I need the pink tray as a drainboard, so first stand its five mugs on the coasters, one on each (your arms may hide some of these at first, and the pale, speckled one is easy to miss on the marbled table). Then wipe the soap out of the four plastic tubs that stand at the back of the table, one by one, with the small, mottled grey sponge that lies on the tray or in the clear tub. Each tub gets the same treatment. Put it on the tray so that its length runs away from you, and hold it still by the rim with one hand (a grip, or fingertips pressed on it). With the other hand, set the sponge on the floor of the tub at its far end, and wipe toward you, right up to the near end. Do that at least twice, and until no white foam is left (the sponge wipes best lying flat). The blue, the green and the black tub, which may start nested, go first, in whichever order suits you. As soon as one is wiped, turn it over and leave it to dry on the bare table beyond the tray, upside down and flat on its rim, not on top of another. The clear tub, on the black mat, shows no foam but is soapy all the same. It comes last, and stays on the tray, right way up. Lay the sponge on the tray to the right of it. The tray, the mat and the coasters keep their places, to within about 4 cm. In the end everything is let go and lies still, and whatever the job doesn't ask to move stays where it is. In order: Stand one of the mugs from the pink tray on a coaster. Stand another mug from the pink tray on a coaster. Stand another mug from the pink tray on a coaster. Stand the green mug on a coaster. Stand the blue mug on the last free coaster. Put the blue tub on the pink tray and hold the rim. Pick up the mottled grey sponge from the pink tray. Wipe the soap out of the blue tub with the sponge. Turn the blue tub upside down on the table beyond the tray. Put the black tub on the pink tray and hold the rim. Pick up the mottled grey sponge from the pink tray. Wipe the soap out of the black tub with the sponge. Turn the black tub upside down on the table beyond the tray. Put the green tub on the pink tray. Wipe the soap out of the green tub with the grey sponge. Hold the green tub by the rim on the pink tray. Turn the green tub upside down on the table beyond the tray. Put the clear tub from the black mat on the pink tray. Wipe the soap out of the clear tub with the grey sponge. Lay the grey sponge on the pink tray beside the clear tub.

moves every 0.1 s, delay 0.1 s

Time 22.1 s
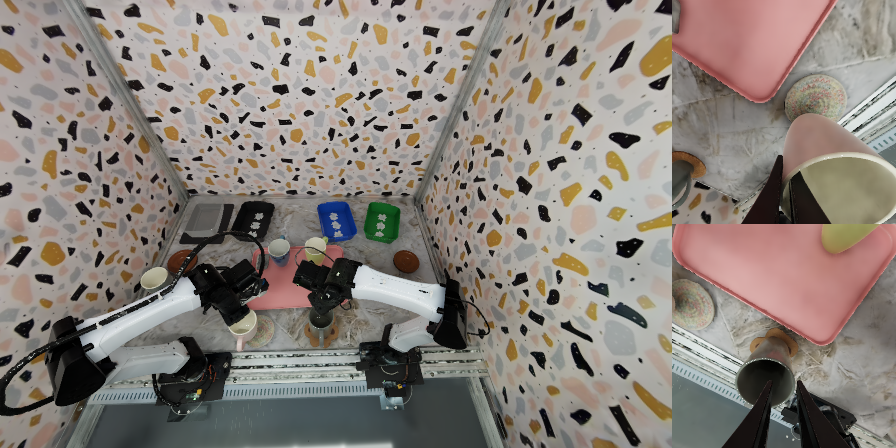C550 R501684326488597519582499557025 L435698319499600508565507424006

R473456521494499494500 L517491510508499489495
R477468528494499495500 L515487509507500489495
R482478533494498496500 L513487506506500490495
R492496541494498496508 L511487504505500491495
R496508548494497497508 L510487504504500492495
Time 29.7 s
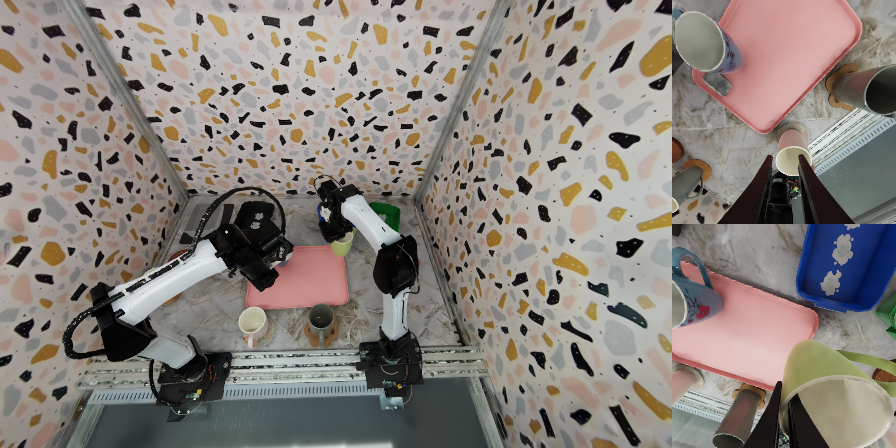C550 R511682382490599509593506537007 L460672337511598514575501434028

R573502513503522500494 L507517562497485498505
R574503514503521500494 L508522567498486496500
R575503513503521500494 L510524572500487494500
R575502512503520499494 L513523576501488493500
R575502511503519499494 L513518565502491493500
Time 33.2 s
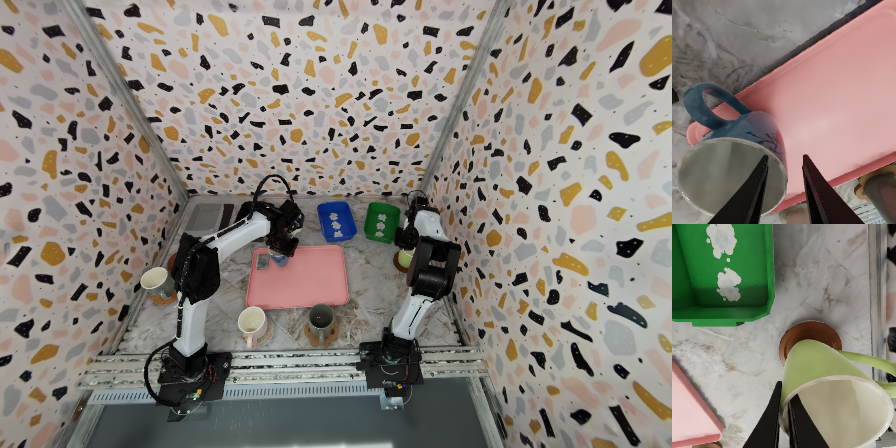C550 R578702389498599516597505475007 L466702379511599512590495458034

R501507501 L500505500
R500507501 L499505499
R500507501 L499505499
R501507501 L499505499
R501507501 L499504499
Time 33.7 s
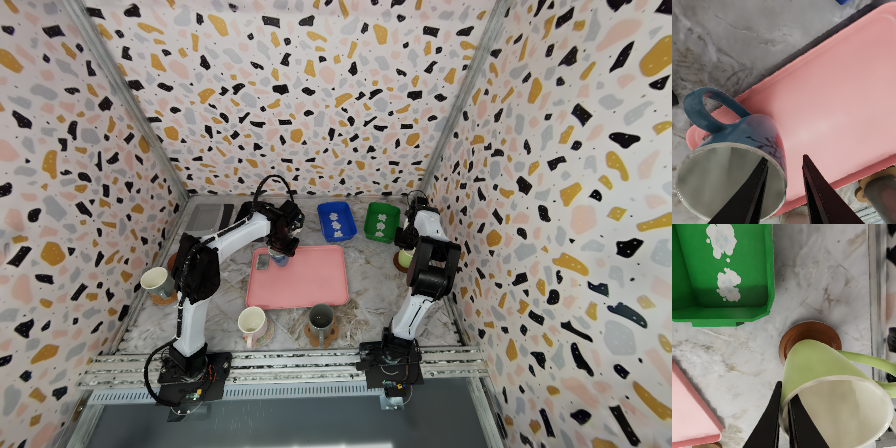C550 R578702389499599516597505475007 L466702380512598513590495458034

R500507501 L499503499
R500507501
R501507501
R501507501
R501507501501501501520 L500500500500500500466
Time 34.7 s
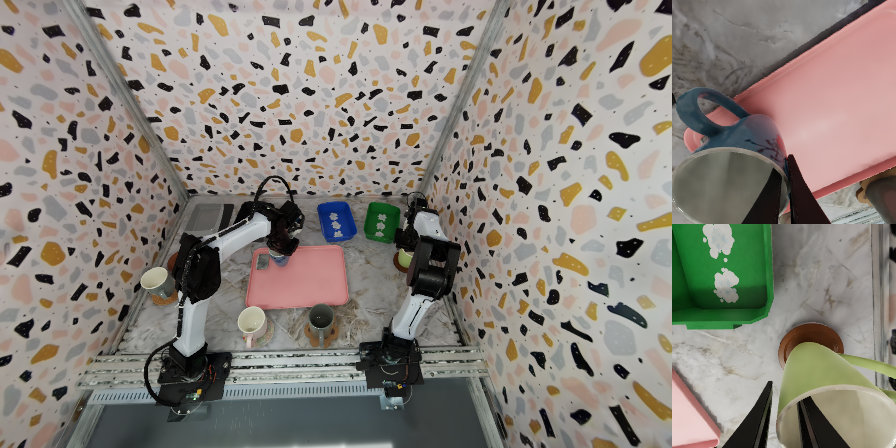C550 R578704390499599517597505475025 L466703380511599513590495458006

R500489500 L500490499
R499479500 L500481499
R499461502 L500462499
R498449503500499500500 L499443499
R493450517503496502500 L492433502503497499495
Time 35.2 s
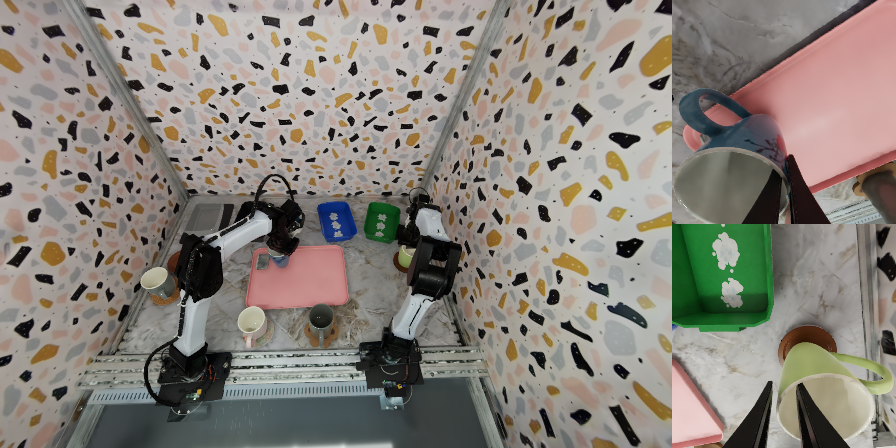C550 R579697392499598519597505475025 L466701379510599508591494458006

R488460529505493504500 L483431503505494499495
R477480542507489507500 L459450501503483500495
R467492549509486509500 L439465500501473501495
R450505545511484509500 L424473501502464501495
R440510543516484509500 L417471502505460501495
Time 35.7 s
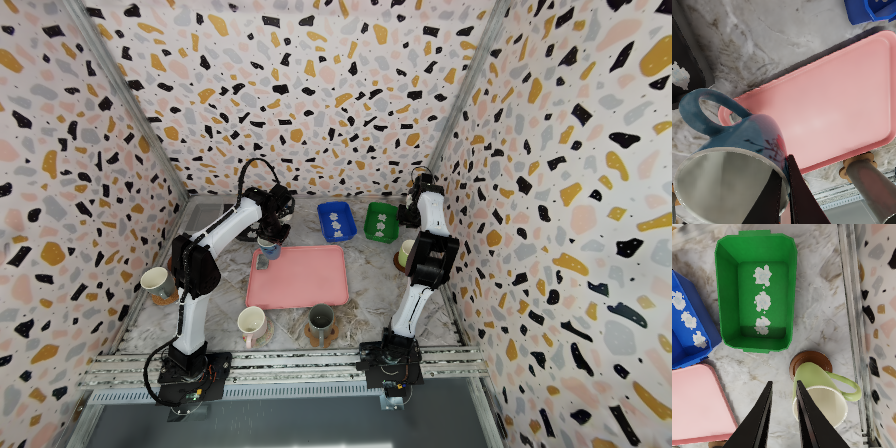C550 R576685407494596529598511483025 L455689381509599507596493474006

R430516537519484509500 L418468504509460502495
R426522534521485509500 L420469507511460502495
R425519535523486510500 L422472510511460502495
R425510539527487510500 L422475511510460503495
R436499539527490510500 L421477511510459504495
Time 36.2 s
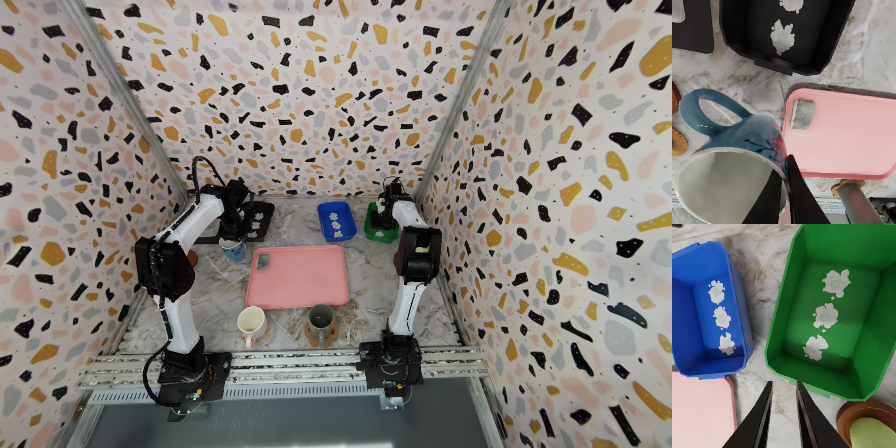C550 R550701416479590537598521505025 L422688383503600508596495527006

R447496535524492509500 L420478509509460505495
R468490527517496507500 L420479507508460505495
R482490520512498505500 L419480507507460505495
R491491513507499504500 L419481510506460506495
R493494508505499503500 L419484511505460506495
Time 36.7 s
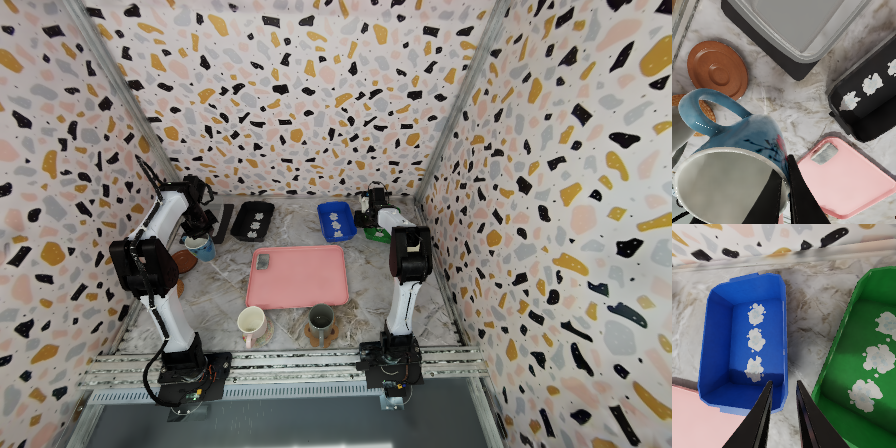C550 R535703424470580552595524518025 L390687386496599510569495572006

R493496505503499503500 L426490507503462506495
R493496504503499503500 L433494503501464506495
R494498502502499503500 L454503499501474505495
R496499501 L471510498501484505495
R498500500 L486511497501492505495
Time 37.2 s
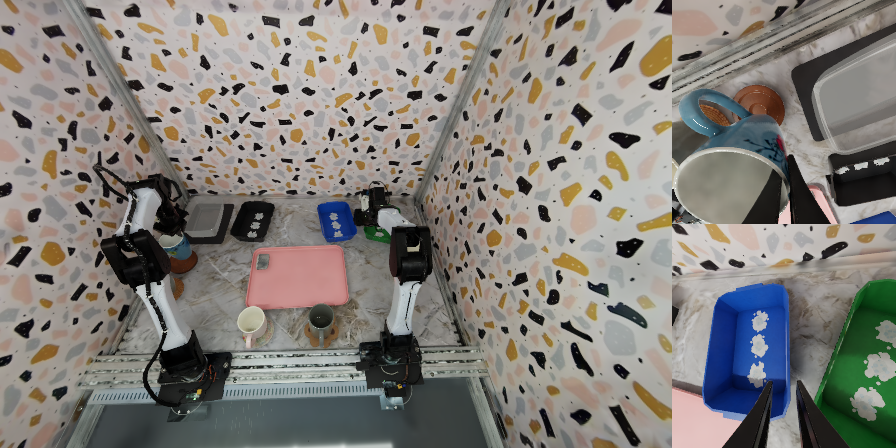C550 R535702426468578554595525519025 L363692389490599507530496595006

L494510500502496505495
L495500504504498506495
L494491505504499506495
L494483505505499506495
L495481503504499506495
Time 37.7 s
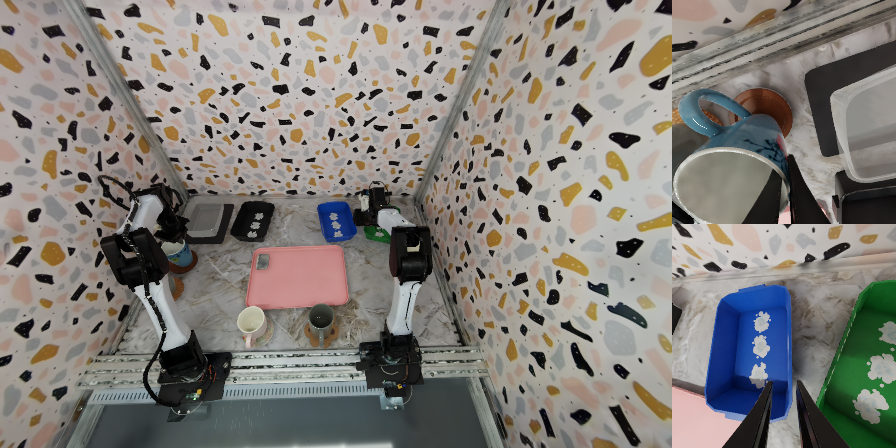C550 R534701426467577555594526519025 L362700388491599505526498597006

L495482502503499506495
L496482501503500506495
L496482501503500505495
L497483501503500504495
L499483501503500503495
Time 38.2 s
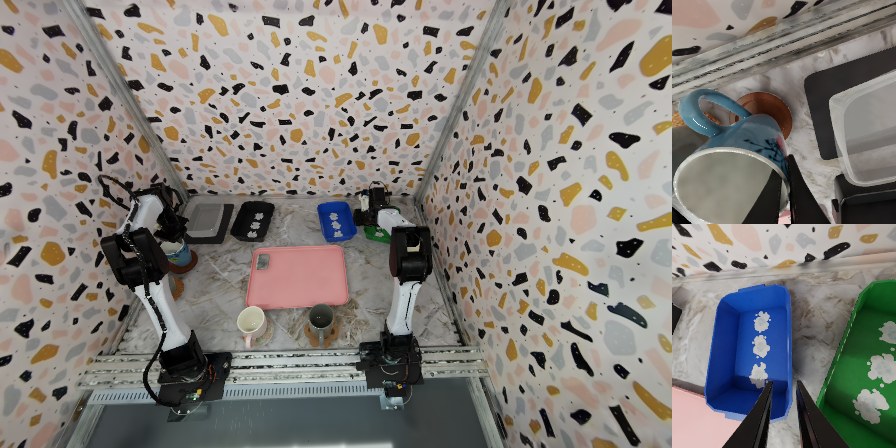C550 R534701426467577555594526519025 L361700388488599505525498597006

L500484502503500503495
L500487502503500502495
L500492500
hold
L499503499
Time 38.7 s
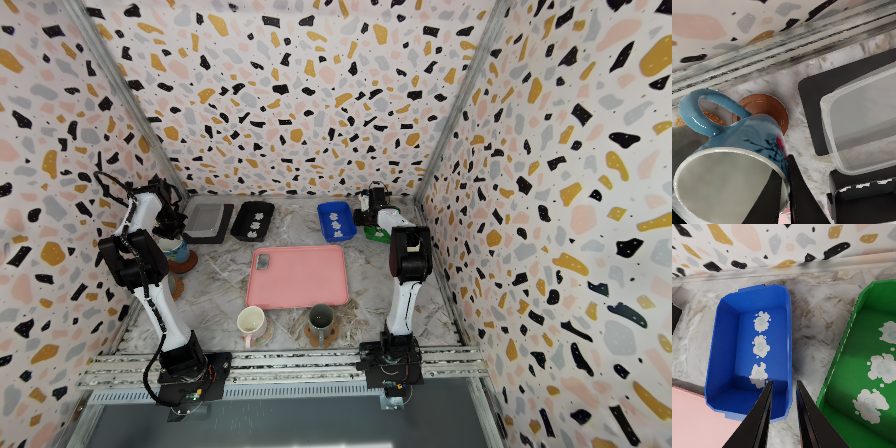C550 R534701426467577555594526519025 L361695389485599509525495597006

L499504499
L499504500
L499504500
L499504500
R500504501 L500507500
R500509502 L500510501
R499516504 L501516501
R499522506 L501521502
R498522505 L501524501
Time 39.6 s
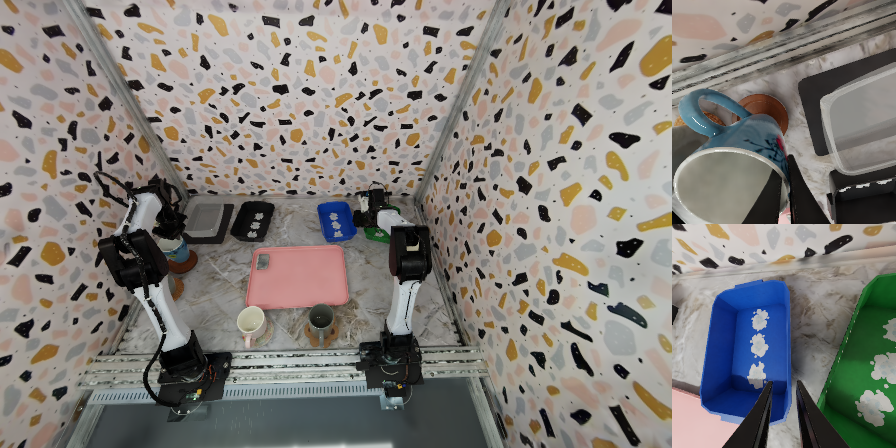C550 R534705426467578554595527519025 L361696389485599509525495597006

R498519505 L501522501
R497511505 L500519502
R497506507504500500500 L500516502
R497501507504500500500 L500513501
R498500506 L501511500
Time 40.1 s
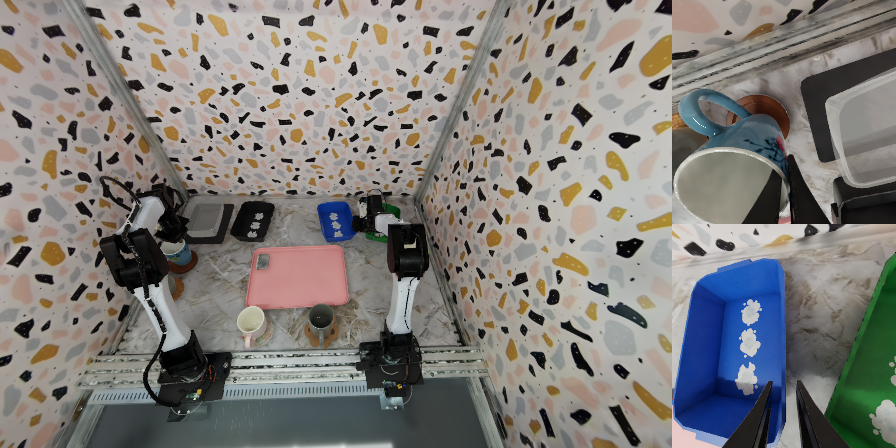C550 R534712426467578553594527519025 L361701389485599509525495597006

R499499505 L501511499
R499499504 L501509499
R499500503 L501509499
R499500503 L501509499
R499500503 L501509499
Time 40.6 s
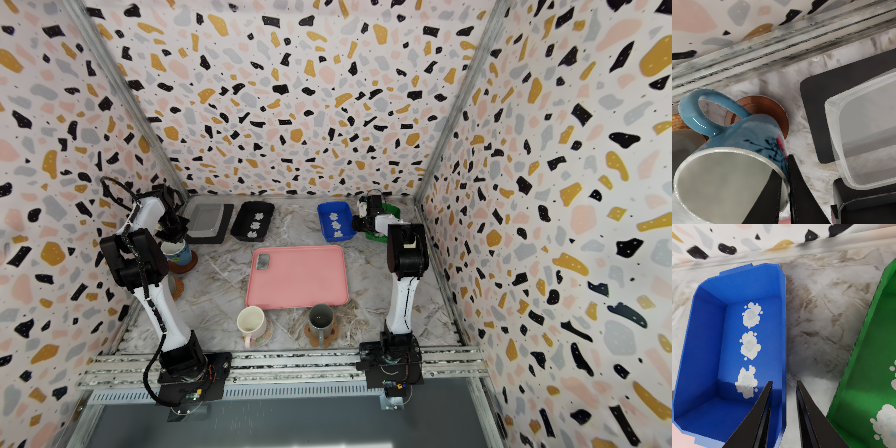C550 R534712427467577554594526520025 L361701389485598509525495597006

L501509499
L501509499
L501509499
L501508500
L501508500
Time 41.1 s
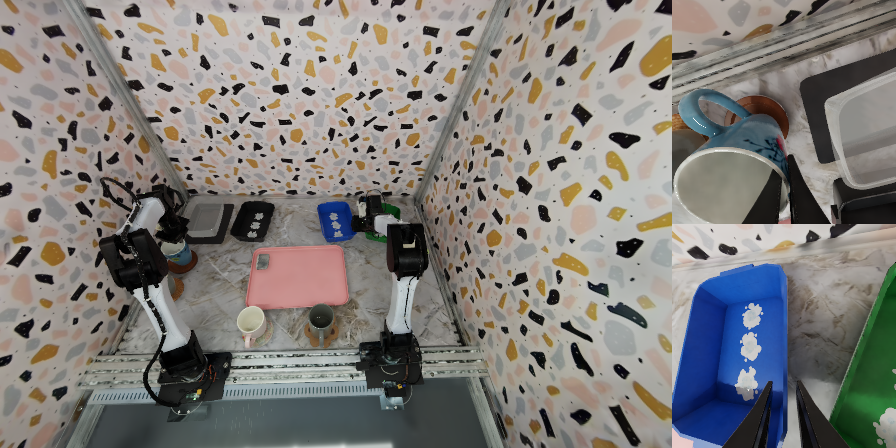C550 R533712427467577554594526520025 L361701389485598510525494597006

R501499501500501500474 L501508500498500499521
R500499500500501500474 L501508500498500499521
R500499500500500500491 L501508499498500499516
L502506499
L502503499
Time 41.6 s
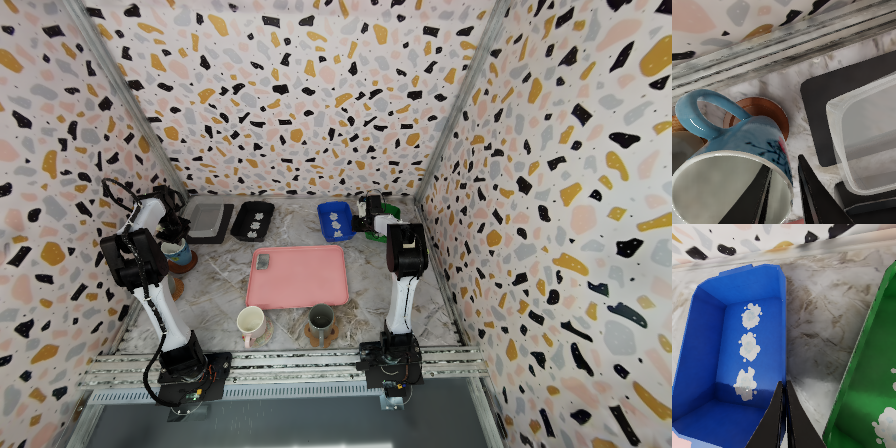C550 R533712427468577555595526519004 L361703389484598509525495597025

L502500499
R500494501 L502489499
R500489502 L502479499
R499477504 L503460499500501499500
R499465506 L505446498
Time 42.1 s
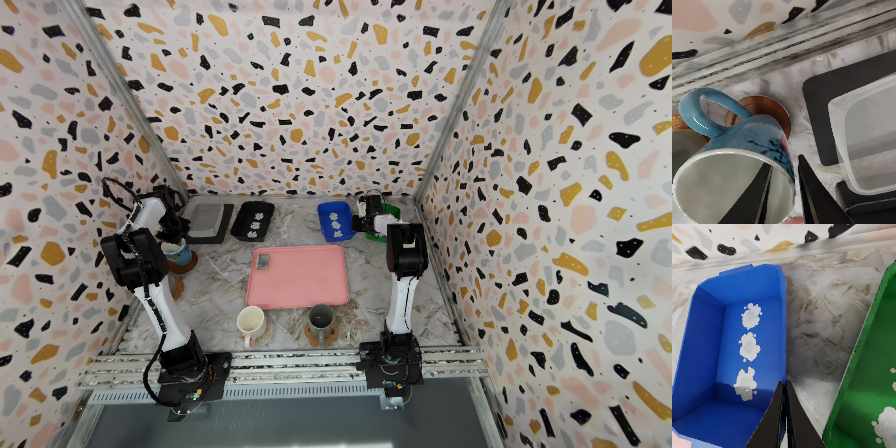C550 R533712427468578554595526519004 L361701389485598508525496597025

R498454508 L520443485499509499500
R497448509 L535449471497517499500
R497453506 L552457458495525499500
R497459503 L560452454498530500500
R498470500 L563460462500533500500
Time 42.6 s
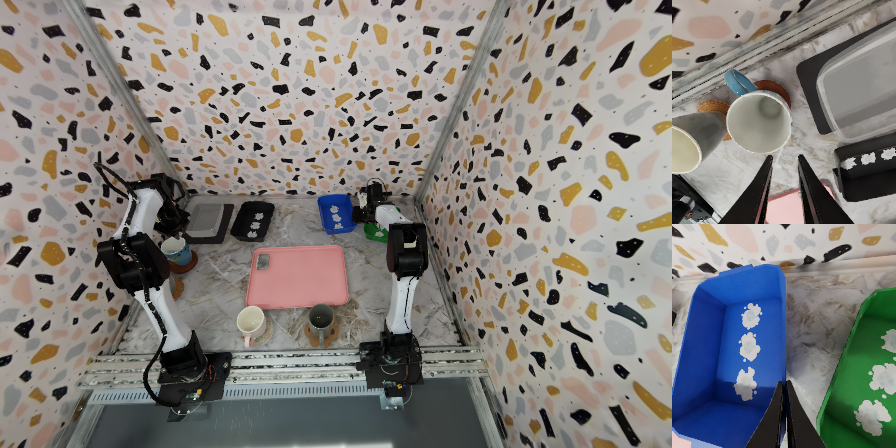C550 R533702430468579553595526518004 L370685384485599508539499592025

R498475499 L564474471501534500500
R498477500503500501496 L565499484500534499537
R498476502504500501496 L567518495499534499537
R497475504505500501496 L567528507502533498519
R497474504506499501496 L567530515504532498500
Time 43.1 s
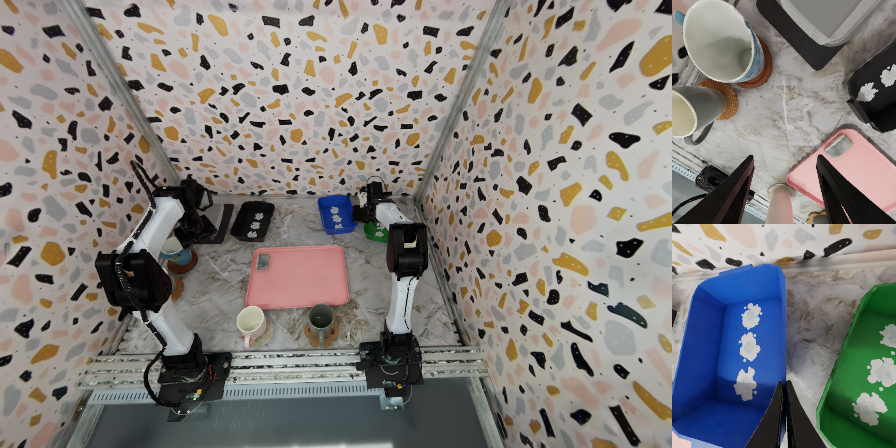C550 R533701429469581550595526517004 L396684374488599508574503567062

R498475505506499501496 L567529519506532498500
R499479503505500501496 L567530523507532497500
R499483502504500501496 L568537523505532497500
R499490501 L568542522503532497500
R499497500 L557535519502527497500
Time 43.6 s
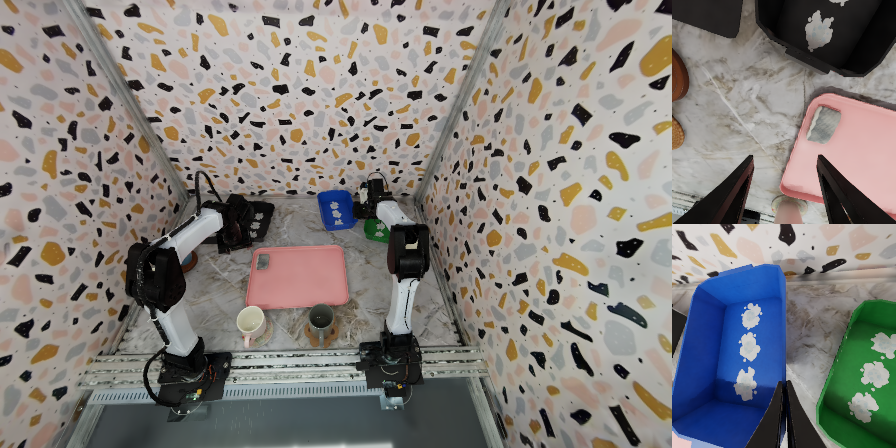C550 R533695430469578554595525519004 L423699378492599512595503531062

L547526517503522497500
R499503500 L528511513504514497500
R499503500 L515500510504508497500
R499503500 L507495508503504497500
R499503500 L505494505502503497500
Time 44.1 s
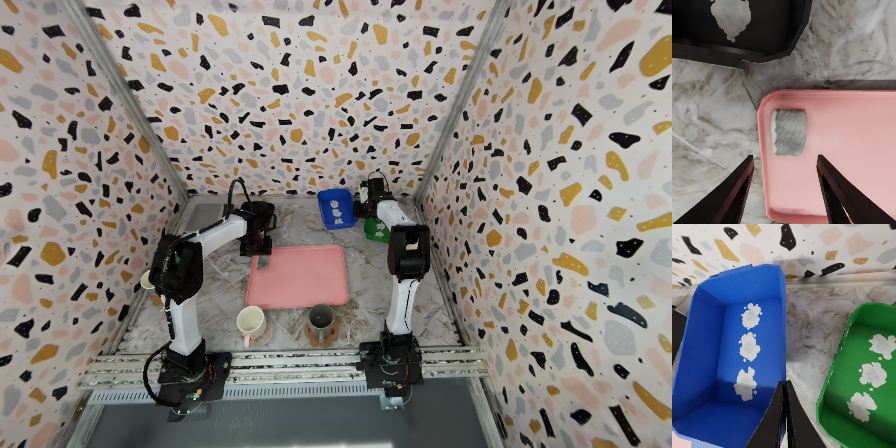C550 R533694430469578555595525519004 L437709381495599514599503510062

R500502500 L505494505502502497500
R500503500 L505494505502502497500
R500503500 L504494505502502497500
R500502500 L503494504502501498500
R500502500 L502495504
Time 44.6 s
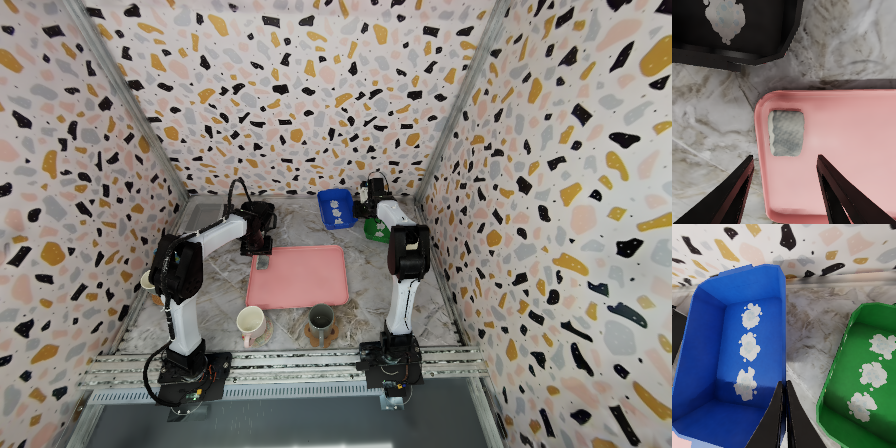C550 R533694430468578555595525519004 L438709382497599514600502507062

R500502500 L501496503
R500502500 L500497502
R500502500 L500498501
R500502500 L499498500
R500502500
R500502500
R500502500
R500502500
R500502500
R500502500
R500502500
R500502500
R500502500
R500502500
R500502500
R500502500
L500505502500500500495
L499511505500500500495
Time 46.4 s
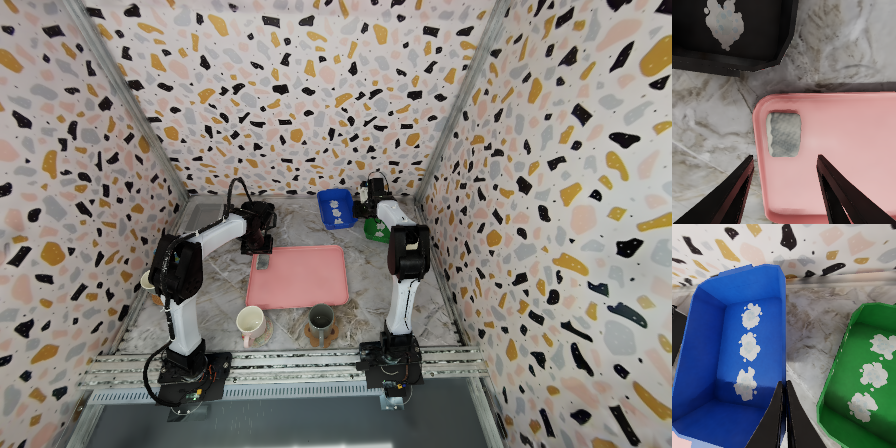C550 R533694430468577555595526519004 L438708383498599515600501507061

R500502500 L499521508
L499531510
R500502500 L499535506
R500502500 L499539501496500501500
R500502500 L498536496495501501500
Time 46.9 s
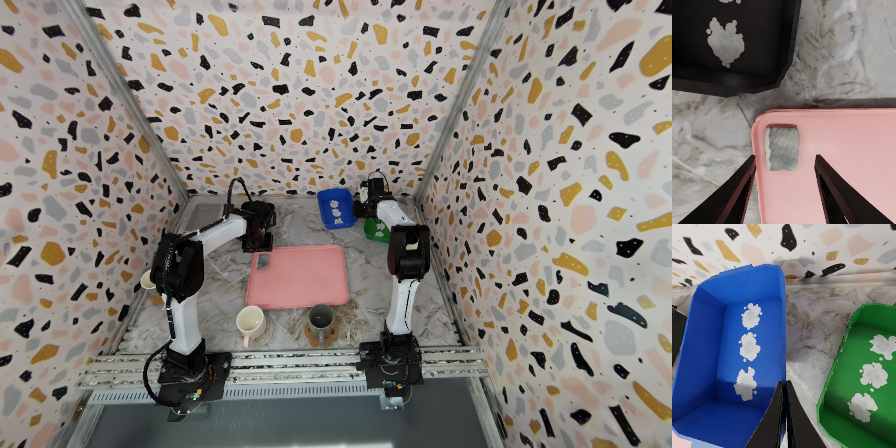C550 R533694430468577555595526519004 L438711387499598520600499508058

R500502500 L499532496495501501500
R500502500 L499531496496501501500
R500502500 L499532495495500501500
L499532493494500501500
L499529494494500501500
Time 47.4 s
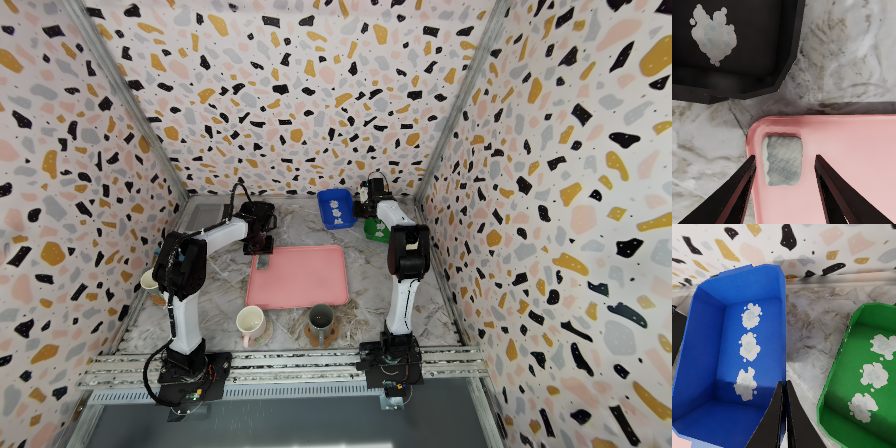C550 R533694430468577555595526519004 L438715387500598520600499508058

L499526493495500501500
L499524492495500501500
L499523492494500502500
L499521492494501502500
L499520493494501501500
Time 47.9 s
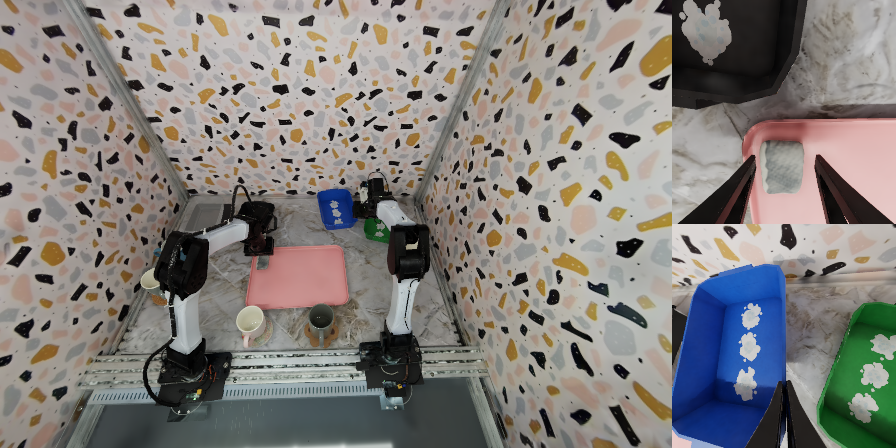C550 R533695430468578555595526519004 L438717388499598520600499508058

L499517493495501501500
L500511495497500501500
L500505497
L500502499
L500502499
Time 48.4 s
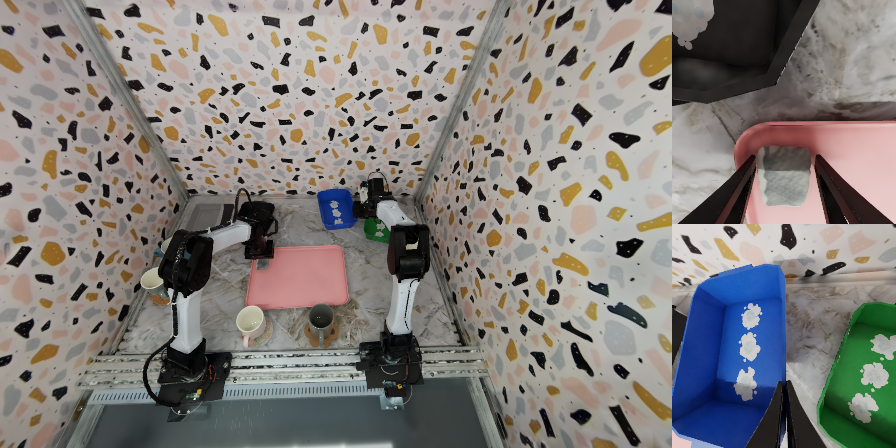C550 R533695430468578555595526519004 L437722386498599516600500508058

L500502499
L500502499
L500502499
L500502499
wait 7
L500501499500500500494
L500500499500500500494
L499499499
L499498498
L499498498
L499498498
L499498498
L499498498
L499498498
L499498498
L499498498
L499498498
L500498498
L499498499
L499499498
L499499499
L500499498
R496500489 L500499498499500500482
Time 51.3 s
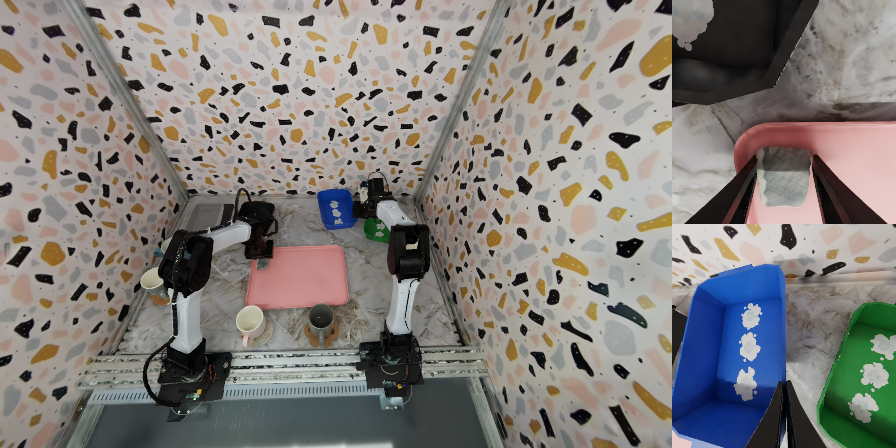C550 R533695430468578555595526519004 L437722386499599516600500508053

R492499479500501500496 L499499499499500500482
R483497457500503500496 L499499499500500500490
R478484443503506500496 L500498500500500500494
R475470439507508500496 L501499500500500500494
R476465443510509501496 L500499500500500500494
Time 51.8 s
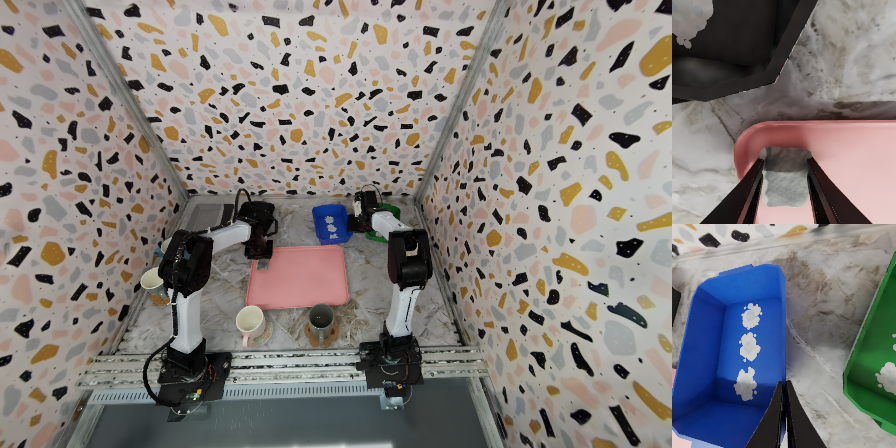C550 R526702413469582548595526516004 L437722386498599516600500508040

R479470446510511501496 L500488501500500500504
R482480444507513501496 L500477501
R483486442505514500496 L501458491
R483487441505514500496 L502440486
R485487441505515500496 L502431474506500498500
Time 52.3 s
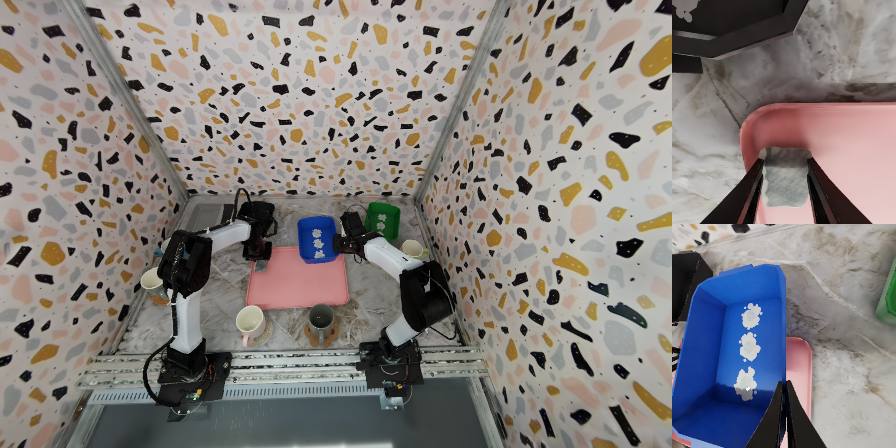C550 R512696385470579553595526514004 L436719381496599509600503508040

R488489440504516499496 L503430464508499497500
R493496445502517499496 L503447462506499498500
R498502450502518498496 L501465464503499499500
R508515468502517497496 L501483482
R515524483503515497496 L501492494
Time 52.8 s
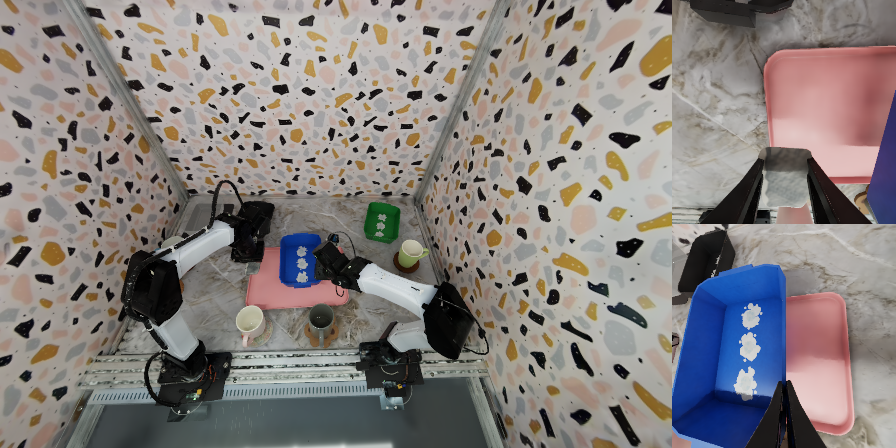C550 R499695359471578555596528511004 L436699367498599514600501507040

R519524499504514497496 L502494503503498500500
R515517507506511499496 L503493506504498499500
R507503512507508500496 L503493507504499499500
R504497511507506501496 L502493507504499499500
R504495510506505500496 L502493507504500499500
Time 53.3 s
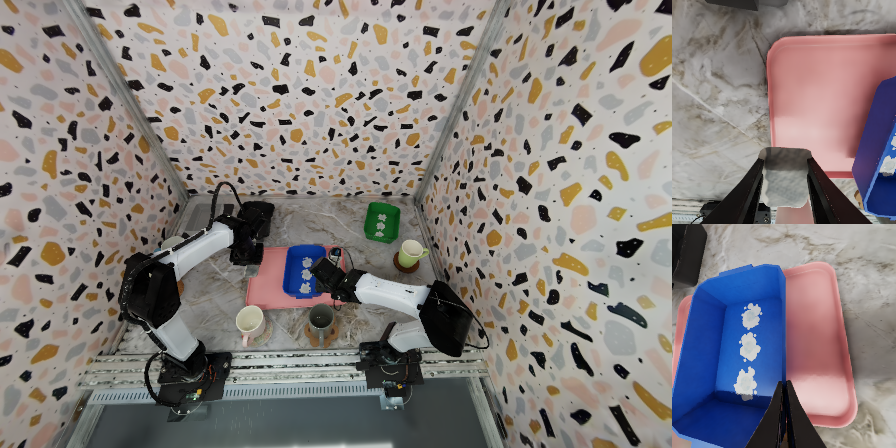C550 R503704355478580555597525502004 L436699365497599512600502508040

R506495509506505499496 L502494507504500499500
R507496508506505498496 L503494506504500499500
R508496508505505498496 L503495506503500499500
R507497507505504498496 L502496505
R506498505503503498496 L501497504
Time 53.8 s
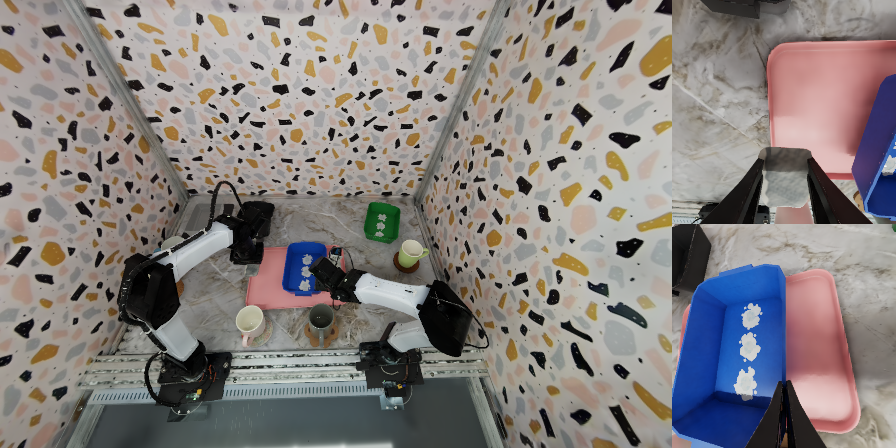C550 R503703356479578558597526500004 L436698366498599514600501508040

R504499503502502499496 L500499502
R502499501
hold
hold
hold
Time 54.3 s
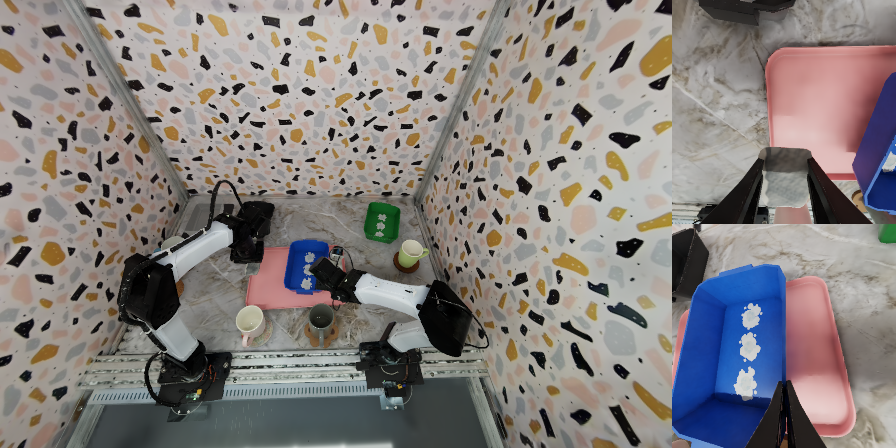C550 R504703357481577561597525498004 L436697367498599516600501508040

hold
R500504500 L502500500
R500508500 L504500500500501500500
R500515500 L521501502500502500500
R498520500 L537502504500503500500
R497520500 L556504505499504500500
